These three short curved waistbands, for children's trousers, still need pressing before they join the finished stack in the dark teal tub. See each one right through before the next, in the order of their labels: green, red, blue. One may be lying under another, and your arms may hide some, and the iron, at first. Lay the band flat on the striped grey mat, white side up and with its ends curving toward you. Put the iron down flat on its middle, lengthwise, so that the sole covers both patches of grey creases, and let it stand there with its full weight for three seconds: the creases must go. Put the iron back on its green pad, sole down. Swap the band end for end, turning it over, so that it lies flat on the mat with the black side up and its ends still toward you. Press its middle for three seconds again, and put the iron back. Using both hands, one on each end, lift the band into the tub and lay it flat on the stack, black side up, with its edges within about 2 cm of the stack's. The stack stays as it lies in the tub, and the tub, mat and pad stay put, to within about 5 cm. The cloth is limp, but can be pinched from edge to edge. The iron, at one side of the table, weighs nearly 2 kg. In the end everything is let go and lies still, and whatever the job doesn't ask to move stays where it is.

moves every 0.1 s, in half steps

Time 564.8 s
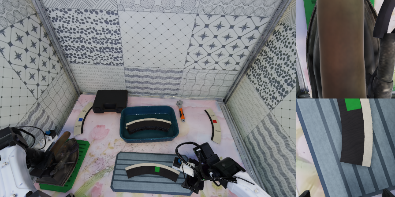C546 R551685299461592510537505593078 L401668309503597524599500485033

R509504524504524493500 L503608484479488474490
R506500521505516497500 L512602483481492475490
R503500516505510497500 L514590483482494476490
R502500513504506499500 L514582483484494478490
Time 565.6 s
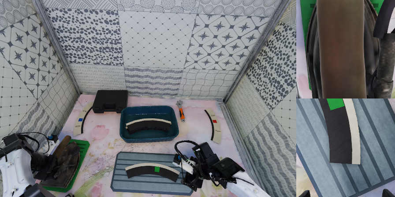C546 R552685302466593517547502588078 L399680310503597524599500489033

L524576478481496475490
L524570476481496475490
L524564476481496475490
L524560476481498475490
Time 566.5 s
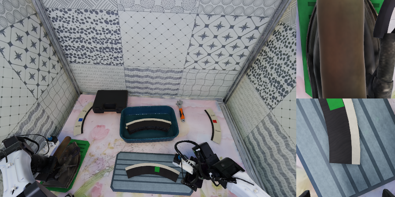C546 R552685302466593517547502588078 L399682310505597525600497491033

L522554477479500481490
L522554477479500481490
L522556477479500481490
L522556477479500481490
L522554477479500481490
L522554477479500481490
L522556477479500481490
L522556477479500481490
L522554477479500481490
L500500500500500500490
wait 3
L500502500500500500540
L500502500500500500540
L501504498498500499540
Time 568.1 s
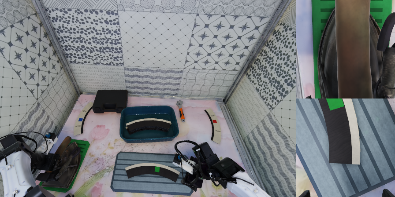C546 R552685302466593517547502588078 L396677315500593536599504490072

L513530471478498489509
L524548455470498482500
L525544453469498484500
L524532457474498488500
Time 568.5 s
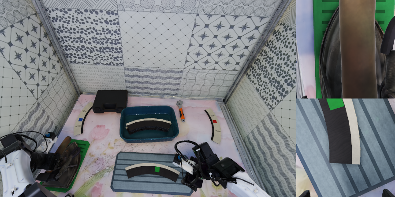C546 R552685302466593517547502588078 L396679314502595533599502490078

L520522464480498492500
L514514475487498494500
L511508485493500496500
L505474485
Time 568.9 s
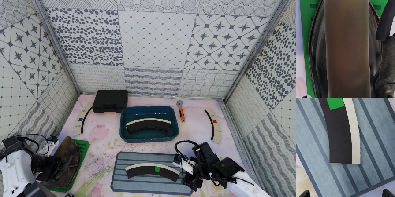C546 R552685302466593517547502588078 L398682310504596526600498491078

L501442484
L497434489
L504420489505504504500
L520418483504508501500
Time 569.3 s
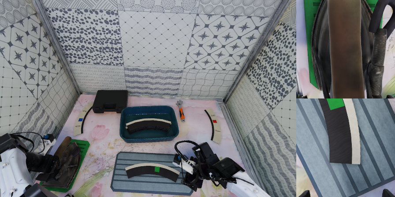C546 R552685302466593517547502588079 L399673308505597524599497490078

L524420482504510501500
L548438488506520500500
L573460494508530496500
L592476500508536494500
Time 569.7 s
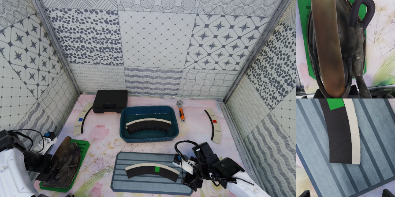C546 R552685302466593517547502588079 L403666306506597524599498484078

L599482506508536494500
L599494506509534492500
L597502505509530492500
L593508504509530490500
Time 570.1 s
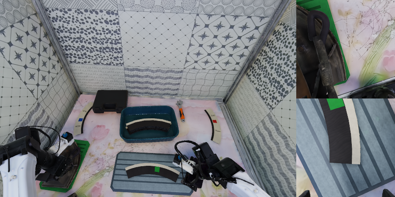C546 R552685302466593517547502588079 L420665306513596523591497459078

L592508508509532490500
L591510510509532490500
L590512514511530491500
L587514517514528490500
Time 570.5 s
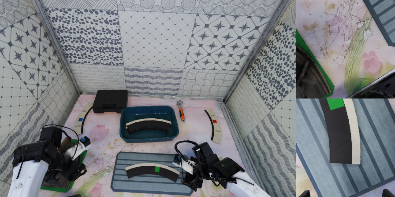C546 R552685302466593517547502588079 L435668304521596518579494439078

L584514520516526490500
L585514524516526490500
L586514527516528490500
L583516528516526490500
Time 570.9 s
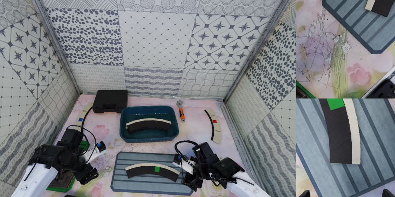C546 R552685302466593517547502588079 L449673304527595515564493424078

L583520530516524490500
L583524530516522490500
L584526533516522490500
L561512534516512490500
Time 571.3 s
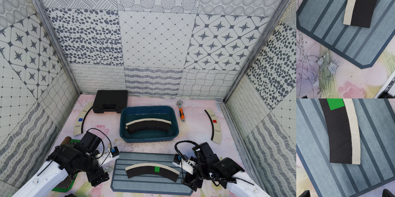C546 R552685302466593517547502588079 L461679303531595510550493414078

L556512534516510490500
L555512532516512490500
L557516526514516490500
L545508524511510491500
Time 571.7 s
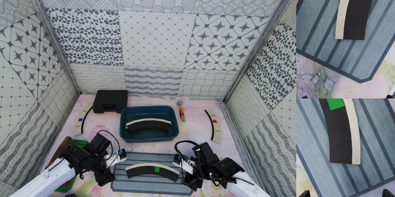C546 R552685302466593517547502588079 L467683305532594509543494410078

L538502525514508490500
L539502523512508489500
L538504520511510491500
L534504519509508490500
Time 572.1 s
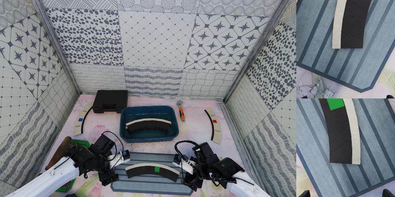C546 R552685302466593517547502588079 L470685305534594509539495408078

L532500518509508490500
L532500518509508490500
L533500516509510490500
L533502515509510490500
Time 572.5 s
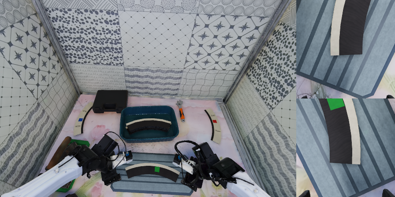C546 R552685302466593517547502588079 L473687306534593509536496407078

L527498515509508490500
L523494513509506490500
L519490514509504492500
L517490512507504492500
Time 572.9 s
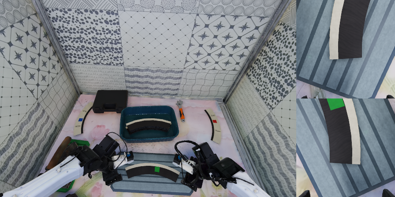C546 R552685302466593517547502588079 L474687306535593509535496406078

L517490512507504492500
L515490513507502492500
L513492511506502494500
L510492507504502495500
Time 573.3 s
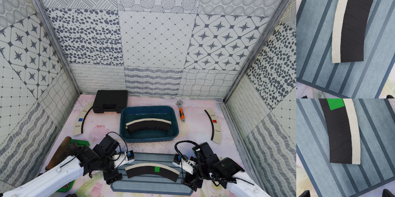C546 R552685302466593517547502588079 L475687307537592511534498406078

L508494502
L506496502
L504496499
L503498499
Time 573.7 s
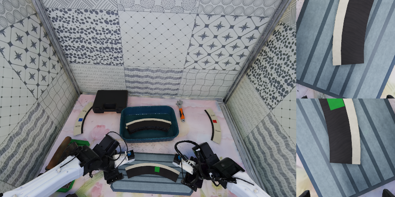C546 R552685302466593517547502588079 L476686308538592512534498406078

hold
hold
hold
R490514505 L511510504
R480526510 L523524507
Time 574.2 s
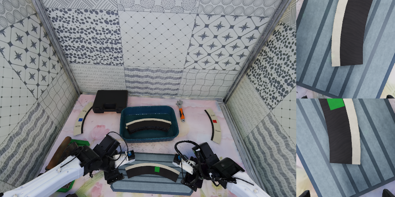C546 R552686302466593516547502588079 L477687308538592511532498405078

R466544516 L536542511
R455552524 L542554513500498500500
R466534527504504501500 L527542513
R469530532508506502500 L524538516504494499500
